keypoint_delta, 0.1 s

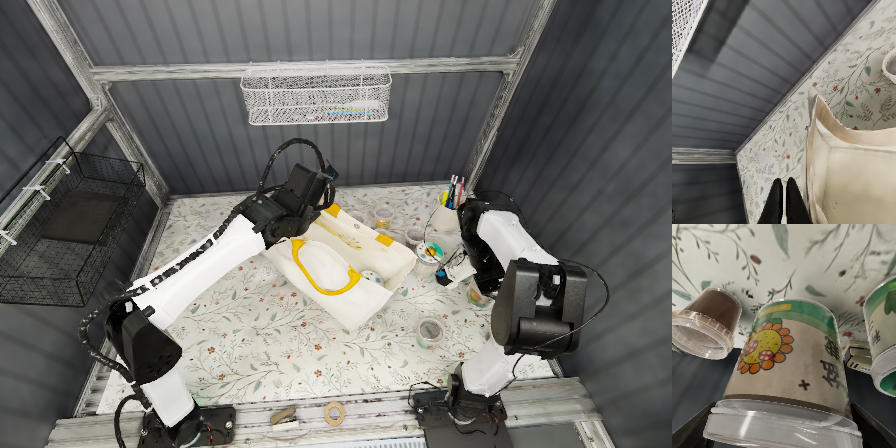R 384 695 392, 45 88 -13, -2 16 99, 83. L -103 519 520, -13 52 84, 65 68 -33, 6. Camera 825, -1 76 65, 100 1 0

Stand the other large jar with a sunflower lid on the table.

R501515494498508513498498502 L500500500496496502504504498
